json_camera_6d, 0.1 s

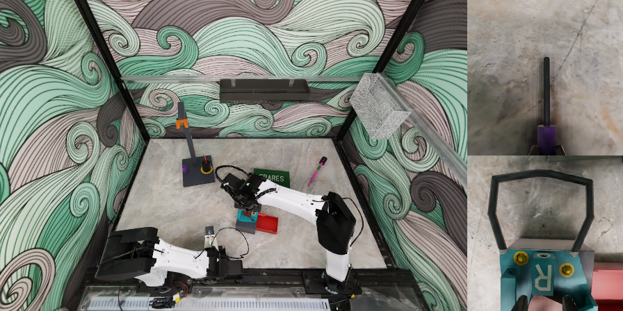R 62 204 846, 7 36 93, 98 13 -13, 27. L -83 375 815, -7 4 100, 99 -10 7, 12. Camera 879, 0 -64 -77
{"right": {"position": [0.062, 0.204, 0.846], "rotation": [0.171, -0.922, 0.348, 0.983, 0.134, -0.128], "gripper": 0.027}, "left": {"position": [-0.083, 0.375, 0.815], "rotation": [-0.105, -0.994, 0.029, 0.992, -0.103, 0.072], "gripper": 0.012}}

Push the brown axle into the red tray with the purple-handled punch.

{"right": {"position": [0.076, 0.194, 0.819], "rotation": [0.004, -0.945, 0.326, 1.000, 0.010, 0.017], "gripper": 0.026}, "left": {"position": [-0.083, 0.375, 0.815], "rotation": [-0.104, -0.994, 0.031, 0.992, -0.102, 0.071], "gripper": 0.004}}
